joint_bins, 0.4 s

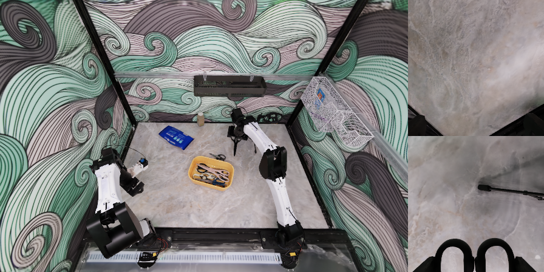R joints 19 144 138 -63 11 30, 551 -144 91, 41 -7 -91, -21 -98 -3, 70. L joints 30 74 61 -73 9 66, 202 390 138, 14 -10 -99, -60 -80 -1, 88. Camera -124 65 893, 64 0 -77, 1 -100 1

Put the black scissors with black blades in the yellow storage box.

128 127 128 128 128 128 86 128 128 128 128 128 128 254
